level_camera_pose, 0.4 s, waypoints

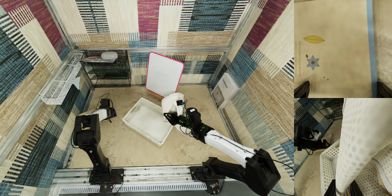R 119 682 416, -72 34 60, 67 54 51, 21. L -330 861 514, -28 86 42, 90 8 43, 92. Camera 880, -1 78 63, 100 1 0
R530670354428534560567554551021 L417715378472586542590508543092

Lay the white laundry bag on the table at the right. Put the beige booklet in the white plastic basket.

R550673354436537567574555540000 L415717367476589538595513529092
